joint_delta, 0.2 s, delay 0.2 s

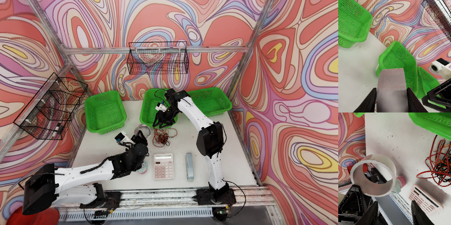R joints 28 122 121 -81 -44 11, 332 -2 214, -23 67 -71, 24 -67 -71, 47. L joints -62 73 37 8 -65 -68, 275 108 216, 97 10 -20, 21 -72 66, 42. Camera -122 -65 881, 64 0 -77, -2 -100 -1

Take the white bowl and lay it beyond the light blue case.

R500500500500500500499 L475531518510449466484
